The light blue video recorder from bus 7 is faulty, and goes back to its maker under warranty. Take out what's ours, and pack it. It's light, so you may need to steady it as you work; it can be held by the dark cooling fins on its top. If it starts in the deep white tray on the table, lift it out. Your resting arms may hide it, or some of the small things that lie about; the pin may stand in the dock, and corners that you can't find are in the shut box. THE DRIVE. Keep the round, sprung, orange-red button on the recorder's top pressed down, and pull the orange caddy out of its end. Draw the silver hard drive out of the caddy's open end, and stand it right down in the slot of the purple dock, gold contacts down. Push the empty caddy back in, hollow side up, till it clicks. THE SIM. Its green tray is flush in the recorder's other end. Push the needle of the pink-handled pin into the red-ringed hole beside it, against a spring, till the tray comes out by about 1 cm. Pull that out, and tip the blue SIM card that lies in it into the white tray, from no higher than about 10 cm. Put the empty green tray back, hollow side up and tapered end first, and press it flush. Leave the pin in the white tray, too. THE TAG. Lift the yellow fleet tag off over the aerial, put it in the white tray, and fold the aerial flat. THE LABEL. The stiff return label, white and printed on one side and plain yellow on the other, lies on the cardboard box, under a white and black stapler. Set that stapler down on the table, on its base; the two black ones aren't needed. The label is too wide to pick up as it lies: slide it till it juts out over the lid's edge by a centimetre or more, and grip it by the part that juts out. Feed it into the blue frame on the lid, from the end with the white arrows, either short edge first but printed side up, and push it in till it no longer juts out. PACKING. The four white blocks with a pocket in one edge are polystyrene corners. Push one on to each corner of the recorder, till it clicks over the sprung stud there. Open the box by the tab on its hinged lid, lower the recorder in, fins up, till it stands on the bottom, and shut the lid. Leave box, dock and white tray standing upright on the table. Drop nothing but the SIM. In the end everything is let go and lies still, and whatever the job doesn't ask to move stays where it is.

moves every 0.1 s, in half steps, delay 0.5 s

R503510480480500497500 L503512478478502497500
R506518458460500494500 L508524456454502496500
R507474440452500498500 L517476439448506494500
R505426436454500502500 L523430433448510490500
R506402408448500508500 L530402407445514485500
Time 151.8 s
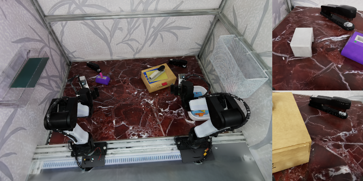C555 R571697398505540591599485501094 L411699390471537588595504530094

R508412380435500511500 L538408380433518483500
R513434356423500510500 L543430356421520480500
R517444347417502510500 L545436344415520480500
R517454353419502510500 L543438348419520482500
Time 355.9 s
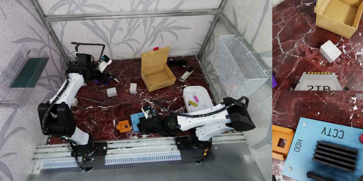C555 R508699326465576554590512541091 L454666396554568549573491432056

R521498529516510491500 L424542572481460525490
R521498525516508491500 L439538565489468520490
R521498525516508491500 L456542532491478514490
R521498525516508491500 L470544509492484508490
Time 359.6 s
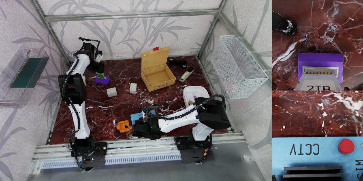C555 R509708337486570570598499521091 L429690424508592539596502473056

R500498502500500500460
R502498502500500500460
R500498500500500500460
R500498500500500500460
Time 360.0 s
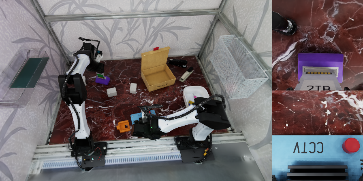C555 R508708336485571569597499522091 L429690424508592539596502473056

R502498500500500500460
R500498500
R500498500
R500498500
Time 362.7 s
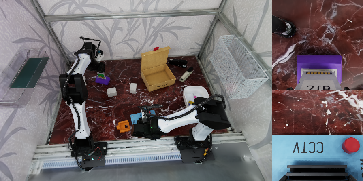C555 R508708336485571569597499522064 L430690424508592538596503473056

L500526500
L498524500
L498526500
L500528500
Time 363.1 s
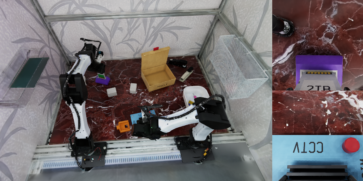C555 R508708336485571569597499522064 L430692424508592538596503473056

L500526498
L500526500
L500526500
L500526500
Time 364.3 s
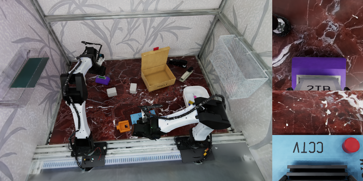C555 R508708336485571569597499522064 L430697424508592539596503473056

hold
hold
hold
hold
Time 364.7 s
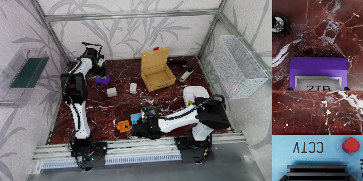C555 R509708336485571569597499522064 L430699424508592538596503473056

hold
L500500500
hold
L500498500500500500508
L500498500
L498498500500500502515
L498498500500500502515
L498502492496500502509
L497506484492498502500
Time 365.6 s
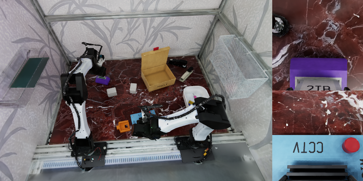C555 R509708336485571569597499522064 L430699424508592539596503473056

L499484482492500502500
L499460482492500502500
L504424498502506500500
L507392518516512501500
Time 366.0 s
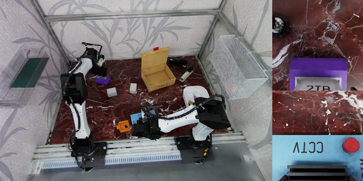C555 R509708336485571569597499522064 L430699424508592539596503472070

L525416471514526501495
L540446412506538500495
L551468362502546500492
L561464355506550498495
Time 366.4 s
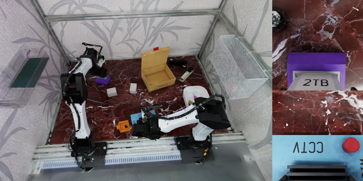C555 R509708336485571569597499522064 L430697423508593536596502472070

L563466365512550497492
L560476369514548497495
L558488367512548495492
L559494365510548494495
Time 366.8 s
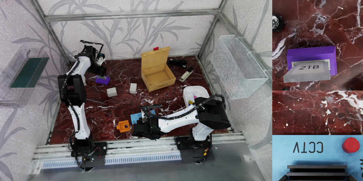C555 R509708336485571569597499522064 L434692412514593533591501459063

L556498367510546494493
L555502364508546494495
L551508360508546494492
L547514358506546494495
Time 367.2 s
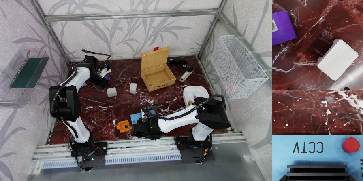C555 R509708336485571569597499522064 L443692388523593529578500438054

L541520358504544494500
L537524358502544494500
L528528367500540494500
L524530375500538494500
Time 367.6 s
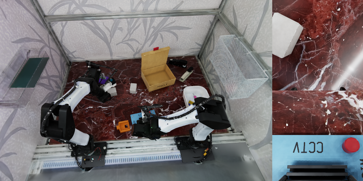C555 R509708336485571569597499522064 L451694364531592524562500421045

L521528403502530494500
L522526423504526494500
L518534449498516498500
L514542463494510500500
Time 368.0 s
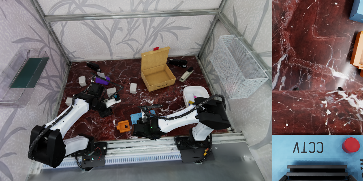C555 R509708336485571569597499522064 L458699342538591519541502409043

L509530484
L504516496
L504500504
L504496504
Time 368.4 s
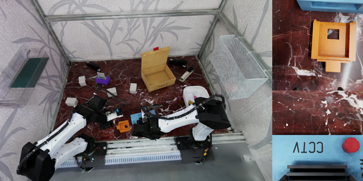C555 R509708336485571569597499522064 L461704328543589514525504403043

hold
hold
hold
L514512507502498498500
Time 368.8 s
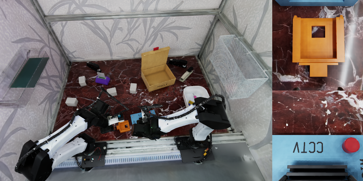C555 R509708336485571569597499522064 L462708326542590511522501403043

L525528513506498496500
L525536513504498496500
L519536513
L513524515504496500500
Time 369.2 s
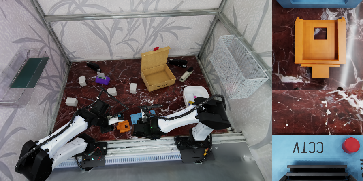C555 R509708336485571569597499522064 L462707327542590511524501403043

L510518510
L504510508
L502504508
L500502508
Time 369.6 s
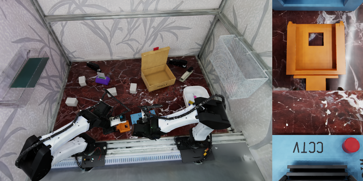C555 R509708336485571569597499522064 L465713326543590510523500403043

L498500506
L498502506
L498502504
L498502504
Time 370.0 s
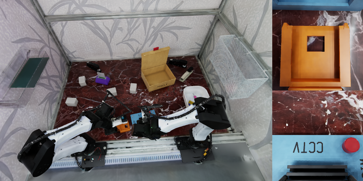C555 R509708336485571569597499522064 L466715326543589510523500403043

hold
hold
hold
L498500498498502502460
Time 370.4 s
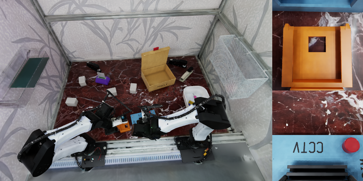C555 R509708336485571569597499522064 L466715327543589511524501403043

L498500498498502502460
L500500500498502500479
L500498500500500500480
L500498500500502500480
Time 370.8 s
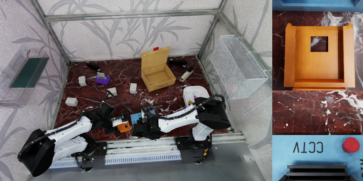C555 R509708336485571569597499522064 L466715327543590512524502403043

hold
hold
hold
hold
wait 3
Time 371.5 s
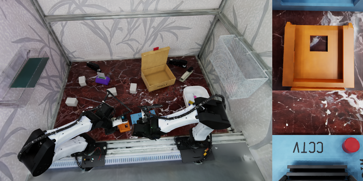C555 R509708336485571569597499522064 L466716327543590512524502403021

hold
L506486504500500492490
L512474509501502486490
L514478509501500486490
L518480509501502486490
L522482507503502488490
L524484507502502490490
L526484507502504490490
L524486507502502492490
L522484509502502492490
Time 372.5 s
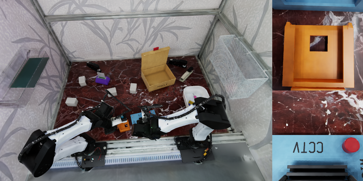C555 R509708336485571569597499522064 L466715327545589511524500403021

L520482511502500492490
L517482513504500492490
L517482513504500492490
L517482513504500490490
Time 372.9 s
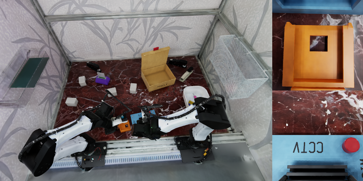C555 R509708336485571569597499522064 L467715327545589510523499403021

L516482511502500492490
L514486509502500494490
L508490506
L502498500
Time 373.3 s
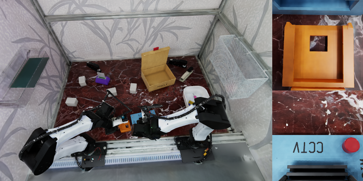C555 R509708336485571569597499522064 L467716327545589510523499403021

L500500498
hold
hold
L504500500
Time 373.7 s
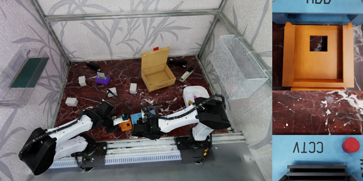C555 R509708336485571569597499522064 L469713329548587511523500403021

L510500500
L512500503
L514500507
L516498511
L516498511
L500500500500500500490
R496502500 L500500500
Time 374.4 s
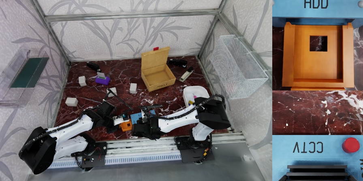C555 R509708336485571569597499523064 L470713328548587510522499402021

R494502500
R494502500
R494502500 L494502502
R494502500 L488502503500500498490
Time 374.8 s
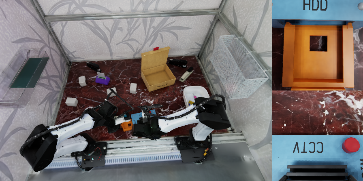C555 R509708337486571569598498522064 L471713328547588509523498403021

R494502500 L490502502
L490502500
L492504494
R504502500 L492506494
R506502500 L492508494
R506502500 L492508494
R506502500 L492508494
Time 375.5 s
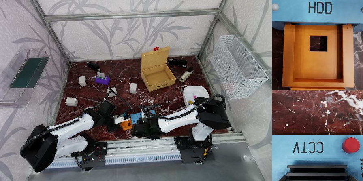C555 R508708336484571568597500523064 L471713329549587510523498403022

R506502500 L492508494
R506502500 L492508494
R506502500 L492508494
R506502502 L494508494
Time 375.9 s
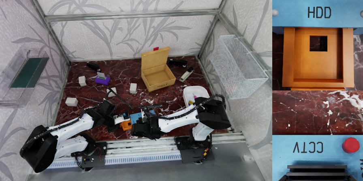C555 R508708336484571568597501523064 L471713329549586510522499403022

R506502502 L494506494
R506502500 L496506494
R506500500 L496504496
R504502500 L496504496
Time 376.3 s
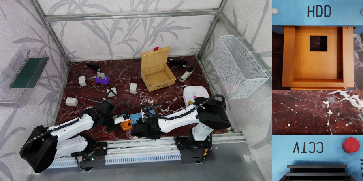C555 R508708336484571568597501523064 L471713329549587510522499402022

R504500502
hold
L504496504
L504496506
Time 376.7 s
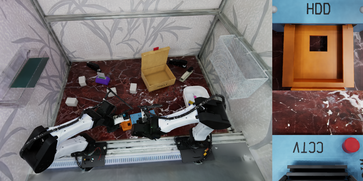C555 R508708336484571568597500523064 L470713329549587510522499402022

L504496506
L504496506
L504496506
L504496506
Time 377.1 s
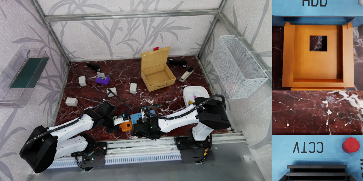C555 R508708336484571568597500523064 L470714328548587508522497402022

L504496506
L504496506
L510496506
L514494509
L514494509504498498490
L518492511
L521488513506498496490
L521488513504498496490
L525486517504498494490
L529482519506498492490
L500500500500500500490
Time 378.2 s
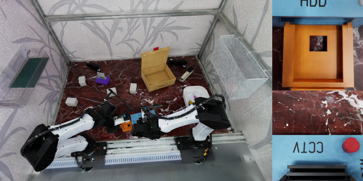C555 R509708336485571569597499523064 L470715328547588508522497402022

R496500498 L500500500
R496500498
R496500498
R496500498 L500494500502504496490
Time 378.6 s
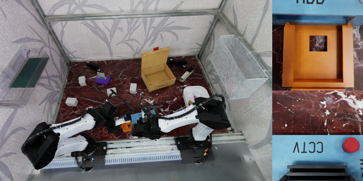C555 R509708337485571569598499522064 L471715327545589508522497403022

R496500498 L498490502502504494490
R496500498 L496488506504504492490
R496500498 L496486506504502490490
L496492500502504494490
L498496494
L499502488
